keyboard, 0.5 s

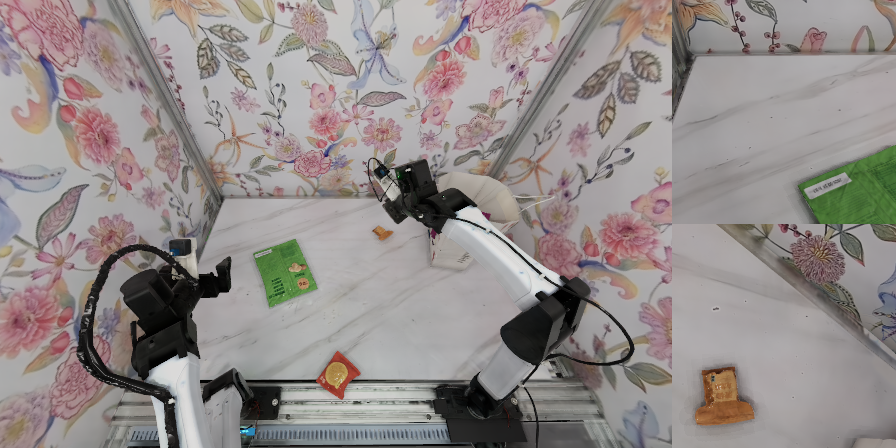R 171 517 520, -8 64 76, 77 -45 46, 25. L -317 539 327, 0 34 94, 100 0 0, 94. Camera 799, 0 77 64, 100 0 0

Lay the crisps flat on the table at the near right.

R> a52 f28 s10 i2 q8 l6
